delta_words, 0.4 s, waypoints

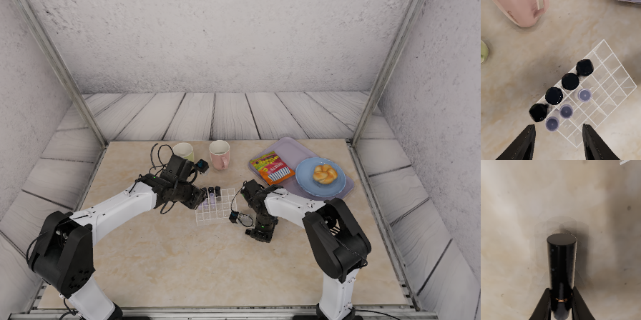R 73 859 403, -1 100 1, 33 -1 94, 19. L -149 760 506, 29 83 47, 82 4 -58, 46. Camera 884, 0 75 66, 100 0 0

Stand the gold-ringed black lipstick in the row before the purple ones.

R left 46 up 39 away 5 tipaway 2 ccw 7 tipleft 21 close 13 L right 9 up 42 near 40 tipaway 3 ccw 2 tipright 14 open 1
